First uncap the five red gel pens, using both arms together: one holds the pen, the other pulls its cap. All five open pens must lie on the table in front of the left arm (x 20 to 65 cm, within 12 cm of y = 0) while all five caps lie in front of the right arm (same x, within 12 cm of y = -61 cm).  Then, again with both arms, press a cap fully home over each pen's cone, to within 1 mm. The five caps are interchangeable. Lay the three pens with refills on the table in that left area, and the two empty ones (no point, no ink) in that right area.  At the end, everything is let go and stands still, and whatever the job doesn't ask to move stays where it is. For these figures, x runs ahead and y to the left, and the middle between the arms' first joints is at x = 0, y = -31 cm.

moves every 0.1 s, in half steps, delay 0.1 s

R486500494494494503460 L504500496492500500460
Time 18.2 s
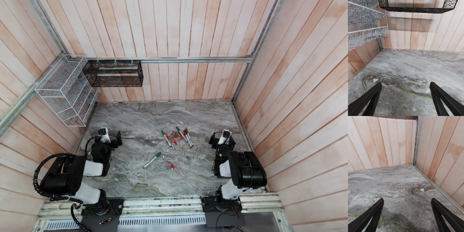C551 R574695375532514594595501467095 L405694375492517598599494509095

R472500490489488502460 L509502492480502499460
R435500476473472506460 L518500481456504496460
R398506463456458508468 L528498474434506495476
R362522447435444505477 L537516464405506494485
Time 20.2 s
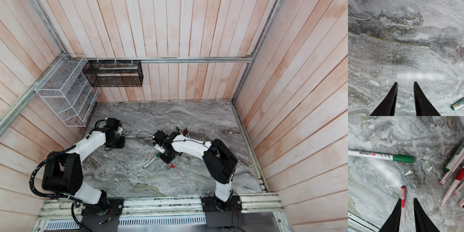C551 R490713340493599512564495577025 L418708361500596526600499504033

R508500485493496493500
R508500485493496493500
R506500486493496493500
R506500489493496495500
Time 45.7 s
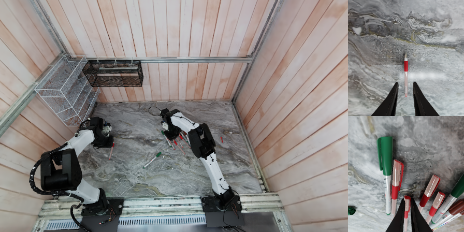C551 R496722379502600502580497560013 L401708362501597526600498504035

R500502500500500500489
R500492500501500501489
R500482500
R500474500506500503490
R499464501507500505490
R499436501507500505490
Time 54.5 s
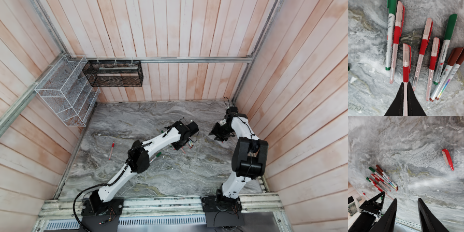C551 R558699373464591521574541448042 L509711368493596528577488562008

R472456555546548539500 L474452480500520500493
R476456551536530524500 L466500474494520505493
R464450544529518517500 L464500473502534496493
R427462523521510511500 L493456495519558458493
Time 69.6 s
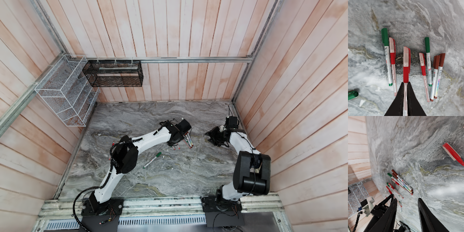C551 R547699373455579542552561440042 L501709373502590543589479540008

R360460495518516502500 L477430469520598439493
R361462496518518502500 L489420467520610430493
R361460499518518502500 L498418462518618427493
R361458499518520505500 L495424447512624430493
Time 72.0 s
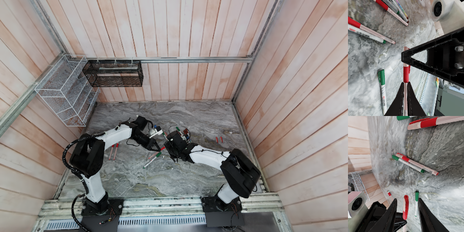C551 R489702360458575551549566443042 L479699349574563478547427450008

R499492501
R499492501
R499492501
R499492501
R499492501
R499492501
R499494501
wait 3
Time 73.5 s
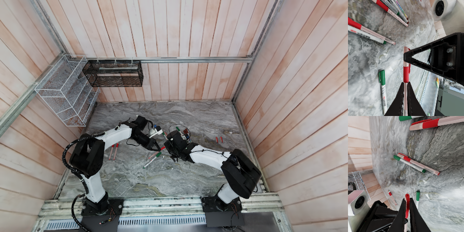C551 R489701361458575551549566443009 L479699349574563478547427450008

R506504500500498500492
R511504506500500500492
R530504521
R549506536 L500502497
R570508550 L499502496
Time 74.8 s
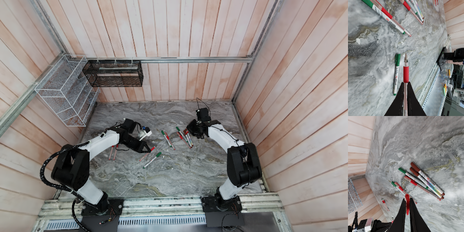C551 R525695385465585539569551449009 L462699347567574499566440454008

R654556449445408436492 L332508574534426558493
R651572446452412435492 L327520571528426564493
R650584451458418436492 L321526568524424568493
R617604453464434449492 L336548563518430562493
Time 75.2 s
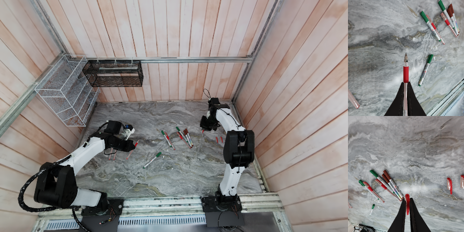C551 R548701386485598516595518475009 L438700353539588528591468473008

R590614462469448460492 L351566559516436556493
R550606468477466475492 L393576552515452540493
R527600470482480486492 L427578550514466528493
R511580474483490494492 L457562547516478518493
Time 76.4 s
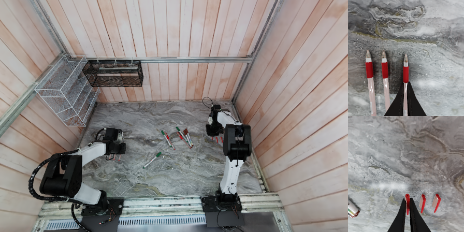C551 R562719384504600507600496502009 L417719360503592540600496501008

R500522476487502501492 L492502512503494503493
R499508484493502501492 L494502505
R501502489 L497502500
R499502490
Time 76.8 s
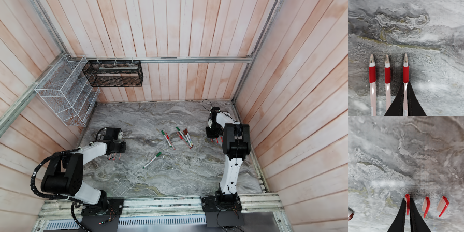C551 R562722382504600502600496502009 L416719362501591542600497504008

R499502490
R498502491
R499502493 L499502496
R499502493 L499502496
R499502493 L499502496
R499502493 L502502496
R499502493 L502502496
R499502493 L502502496
R499502493 L502500496
R500502494 L502502496
R502502493 L502502496
R500492494499500499514 L502492496503500500517
R500482494501500499514 L500482497507500499517
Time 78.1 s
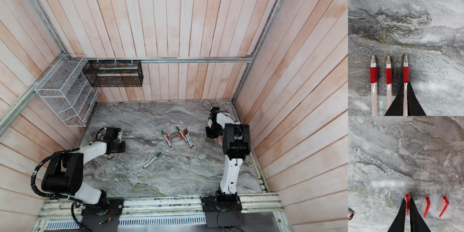C551 R562722382504600502600496501010 L416719362500591542600498504009

R499472496506500500512 L501472499510500499514
R502460511513500499500 L503462506517500498500
R502430517514500501500 L504444510519500497500
R500402527516500499500 L505430514517500498500
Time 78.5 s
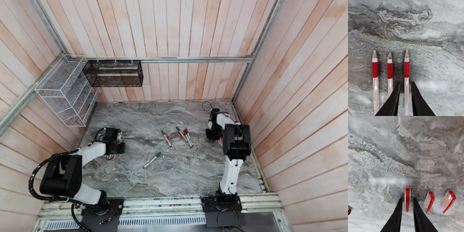C551 R562722377504600497600496501022 L416718360500591541600498504024

R501376537516500499500 L525434515511498498500
R501360543513500499500 L544440522510494496500
R503372536513500499500 L587452524507488496500
R502390520510500499500 L619466521506480495500
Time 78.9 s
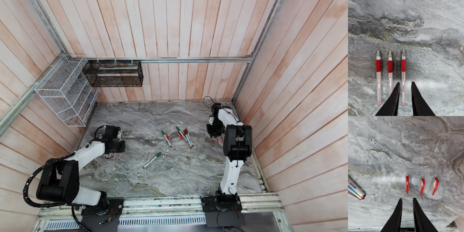C551 R562710379503600497600497501022 L419712360500591541600498505024

R502426509507498499500 L642476520502472496500
R502444511510498499500 L649484518500464494500
R502454520513498499500 L649482518500460494500
R501458528517498498500 L649482518500456492500
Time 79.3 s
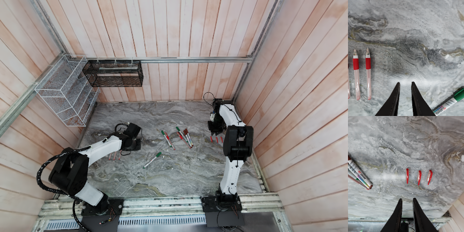C551 R562703377503600493600497501022 L444710361498593537600498509024

R503460533520500498500 L648482514500456492500
R503462536521500500500 L650486510498456491500
R503462536521500500500 L650488504496458493500
R503466533518498499500 L650488501495460491500
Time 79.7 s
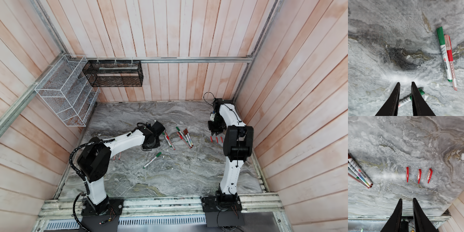C551 R562702377503600493600497501022 L471710364496594533597496524024

R500472524516498499500 L639490498495462494500
R502484514510500499500 L629490496495464494500
R501494507 L591500493494470497500
R501500504 L559508490493476498500
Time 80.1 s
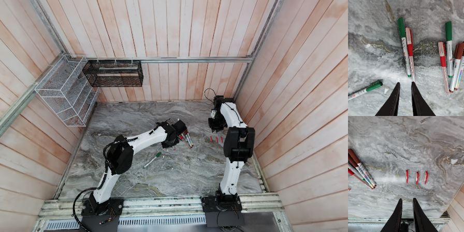C551 R562698380503600500600497501022 L497709366496595530592492538024

R500502503 L519506485494484500500
L508500490497490500500
L503494492499494499500
L509492495
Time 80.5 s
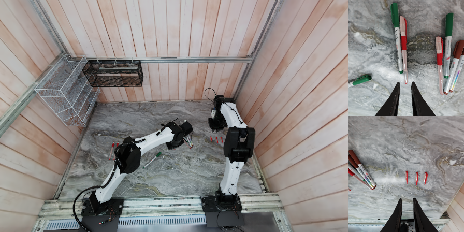C551 R562697381504600500600496501022 L500712365492596527589495544024

L513492499
L514492501503498494500
L511494501
L508498500
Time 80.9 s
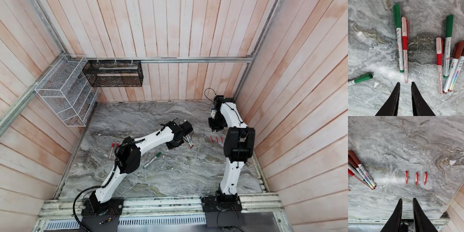C551 R562697381504600501600496501022 L500711365492596527589495546024

L508498500
L507498499
L506498500
L506498500
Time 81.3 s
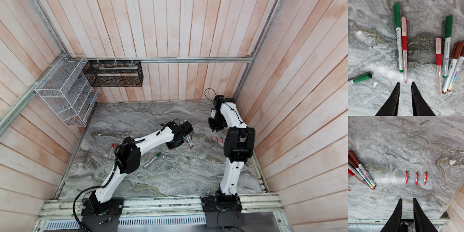C551 R562697381504600501600496501022 L501711365492596527588494547024

hold
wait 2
L503504497500504500500
L504510496
L503518494497504503500
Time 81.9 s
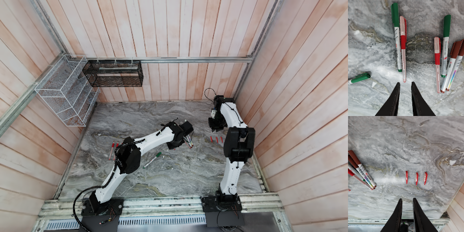C551 R562697381504600501600496501022 L502711365493596528588493546024

L499530493495504507500
L495540494494504508500
L493544495494502508500
L494540497494502508500
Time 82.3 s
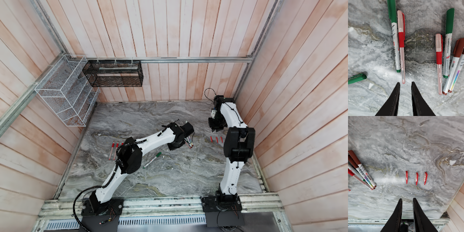C551 R562697381504600501600496501022 L502714364493596527589494546024

L494536497494502508500
L496530498495502507500
L496522498497502506500
L496510498
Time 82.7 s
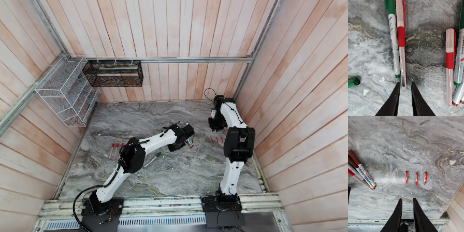C551 R562697381504600501600496501022 L502719364490596525589497546024

L494506500
L496504498
L496504498
L496504498
L496506498
L496504498
L496504498
L496504498
L496504498
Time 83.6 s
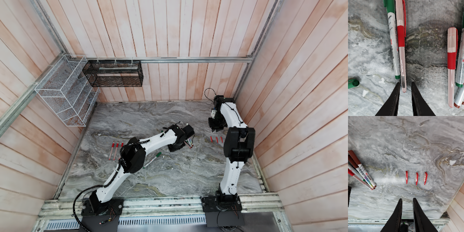C551 R562697381504600501600496501022 L502719364490596525589498545024

L497504500
L497502500
hold
hold
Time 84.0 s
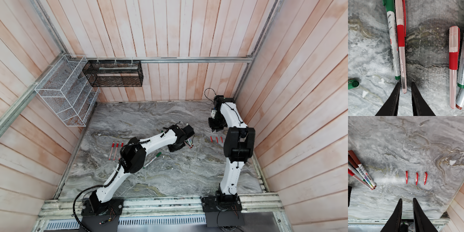C551 R562697381504600501600496501022 L502720364489596524589498545024

hold
R500502500500508508521 L497500500500500500477
R500502500501516516521 L497500500500500500477
R496502501503538536511 L499490501501500499491
R493502501506558554500 L499482501503500497493
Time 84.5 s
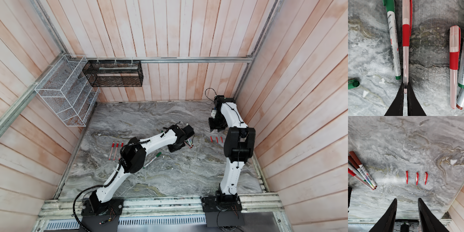C551 R562697381501600501600499497042 L502720364489596524589499545008

R489500502515572567500 L499472501504500496493
R480492505523580573500 L499464501503500494493
R471472516540582574500 L499434501503500494493
R467458530552584572500 L499406501503500494493
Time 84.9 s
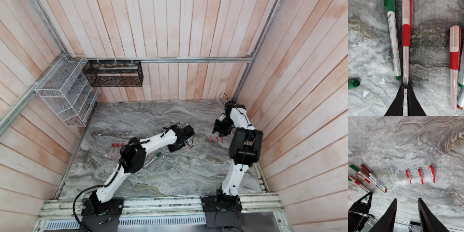C551 R564702378475597506589525462042 L502720364489596524589499545008

R446452533555574564500 L497384500508504490493
R430446536555566555500 L494382497508508488493
R393446527546544539500 L470406479508528479493
R366448519538528527500 L455424468510546469493
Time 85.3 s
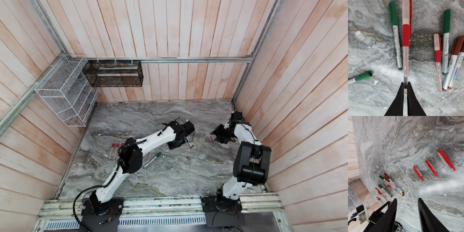C551 R558700375461585535559553439042 L501709363491596526591497542008

R347452510530516518500 L441444456511570452493
R349462497524514511500 L456444472515586430493
R356470490518516508500 L466450477514600417493
R360474489517516506500 L476452476510608413493
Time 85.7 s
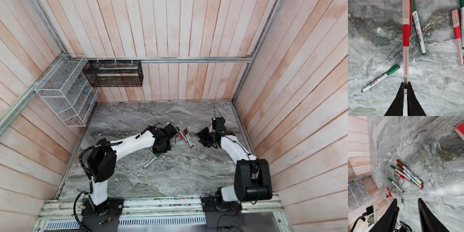C551 R532697371456579543554562442042 L483706351511597519598486515008

R365474491514518506500 L485454468503614411493
R365474491514520506500 L480454454496618412493
R387474497514520506500 L477456442490614420493
R408476508514520506500 L472456431484608426493
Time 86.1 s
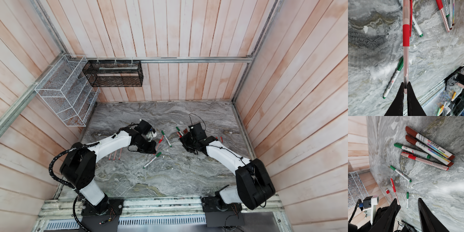C551 R507697362456579543555561443042 L471704347548588499585453475008

R431480522515520508500 L483466434484586441493
R441482527517516509500 L494466446488564451493
R440492520515512511500 L505462461496538463493
R434502514515510511500 L513462475499522472493
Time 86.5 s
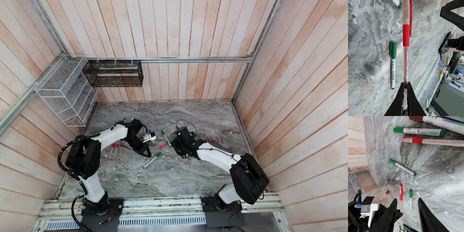C551 R497699360459580544553560441042 L466703340559575469558434453008

R444500513515508511500 L513468488501510477493
R457498512515508511500 L513474496499504482493
R476488519515508511500 L513476499499500484493
R485486519514506509500 L513478502499498484493
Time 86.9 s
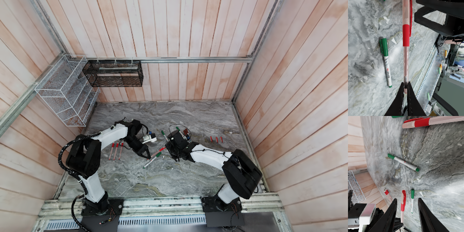C551 R490703359459579546552562441042 L466701338560572464551431448008

R491488517510504508500 L511480503499498487493
R491490514508504506500 L508484503499498490493
R492492512508502506500 L506488503502498493493
R492492512508502506500 L503494500
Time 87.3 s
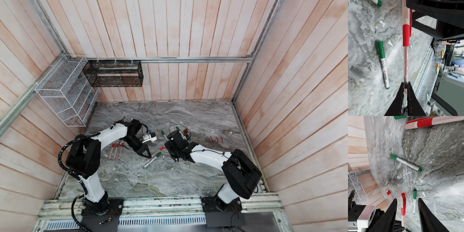C551 R490702359459577548550563441042 L467699338564568464548428449008

R492494510507502505500
R495494507506502503500
R496496504
hold
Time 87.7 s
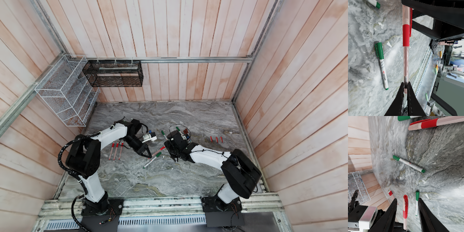C551 R489701361458575551548566443042 L467699338565567464547428450008

hold
hold
hold
hold
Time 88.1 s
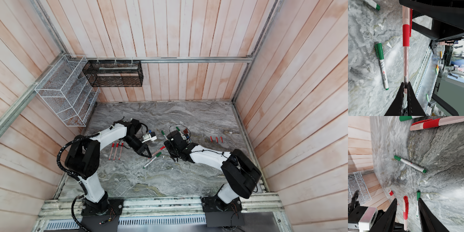C551 R489701361457574552548567443042 L467698338565567465547428449008

hold
hold
hold
R501500501499500499460
R503498503499500499460
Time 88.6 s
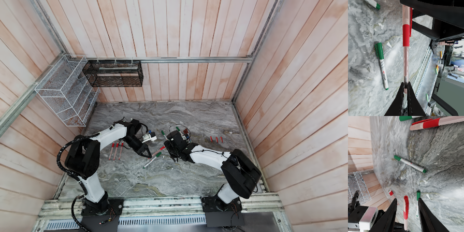C551 R489701361457574552548567443032 L467699338565567465547428449008

R503498503499500499480
R503498503499498499492
R507498507499498499492
R512498510499498499492
R529498525
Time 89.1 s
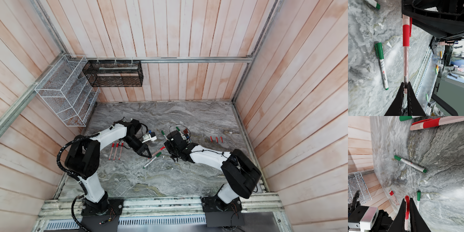C551 R488701361457574552547567443009 L467699338565567465547428449008

R548498541
R570498556
R590500569499502493492 L496502496
R592500557492488488492 L485500498504496507493
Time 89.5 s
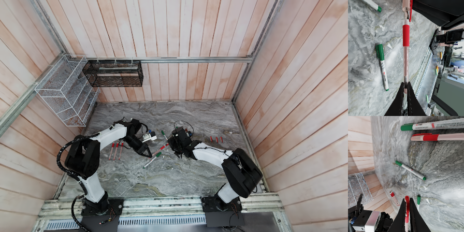C551 R496701367457574552546567442009 L467699339566567465547428450008

R578496535487470485492 L473502503509488510493
R588492523474444475492 L441502513522468524493
R607490514466426463492 L415502526531448534493
R632498502459410448492 L386504538539430551493
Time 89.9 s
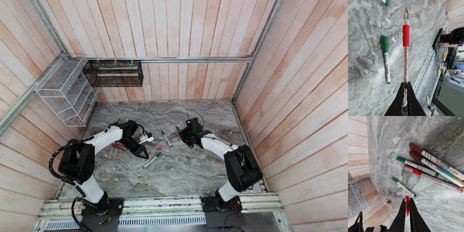C551 R513701378462581544556558441009 L461698337563573473556433451008

R644508480453400440492 L369506552542418561493
R649530462452394433492 L358524558536412573493
R655544454454394428492 L350538561530406578493
R640566451462406434492 L361564559521414573493
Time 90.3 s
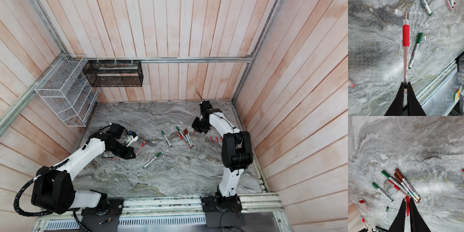C551 R535702386479596519588527462009 L443698338542590508586462467008

R622578456470420443492 L371580555515420567493
R581576464479442462492 L407586549515442549493
R549574474485462478492 L437584547514458533493
R526560481491478490492 L465566542515474519493
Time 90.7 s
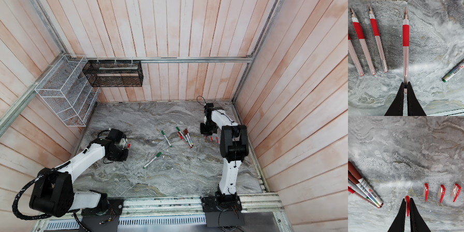C551 R551715382501600504600499493009 L427711341509598518600492496008

R515546489493488495492 L481548542518484511493
R509526492494492500492 L491526541517488506493
R505514490494496500492 L494514535514492503493
R503508486493496501492 L496510528510492505493
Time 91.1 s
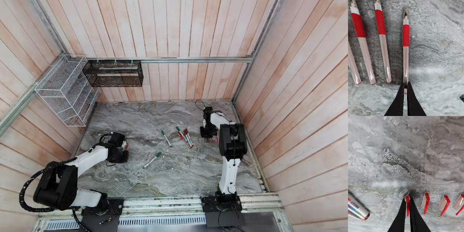C551 R553721382504600503600496500009 L425718343503598522600497501008

R505506482491498502492 L493508522507494505493
R504506480491498502492 L493508520507494505493
R502506479490498501492 L495508518506494503493
R502506482490500501492 L495506515506494503493
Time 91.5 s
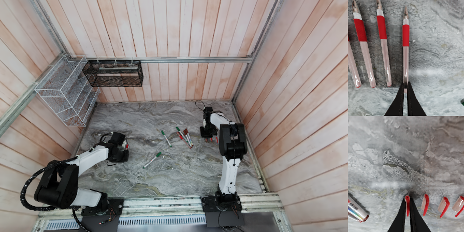C551 R553722382505600504600495501009 L424719344502597524600497502008

R502502485491500502492 L497504508
R501502489494500503492 L497502503
R500500492
R500500494
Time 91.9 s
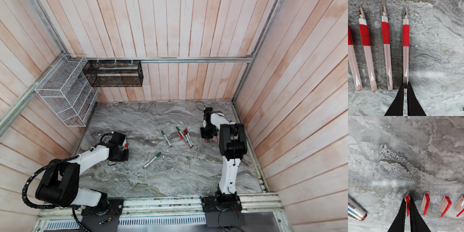C551 R553722381504600501600496501009 L424719346501597526600498505008

hold
hold
hold
hold
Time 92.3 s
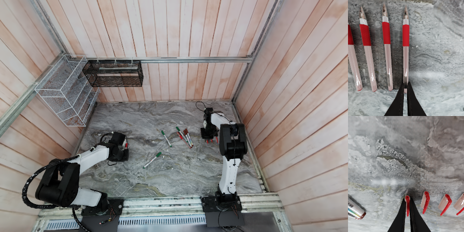C551 R554722379504600500600496501009 L424719346500597526600498505008

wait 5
R498490504503500500514 L501492499504500499515
R498480504506500500508 L500482500509500498515
R498470504508500500506 L501472501513500496513
R500462506511500501500 L503460506517500495500
R500442506511500501500 L504448507513500496500
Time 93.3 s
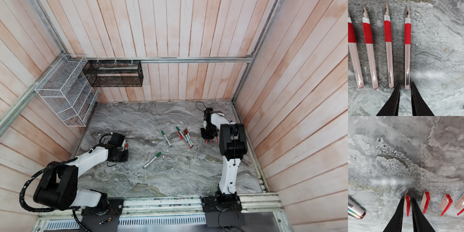C551 R554723379504600499600496502017 L423718345501596529600498505022

R500424508511500501500 L501442504506500497500
R478426509511494501500 L500448503494500500500
R460432512511486501500 L502448509489500502500
R415446510508470500500 L504462507490502501500
